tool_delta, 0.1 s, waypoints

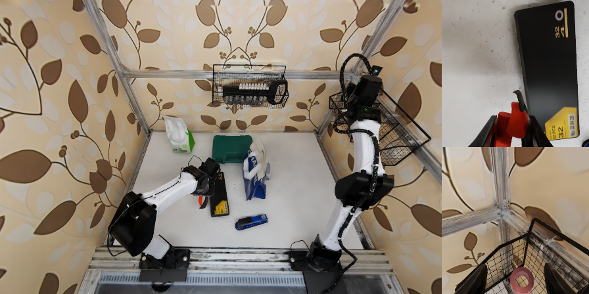R 580 436 665, 58 16 80, 81 -1 -59, 60. L -83 790 386, 0 96 27, 100 1 -5, 34. Camera 888, 0 77 64, 100 1 0

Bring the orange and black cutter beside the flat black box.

R500500500499500500501 L505553510502507487466
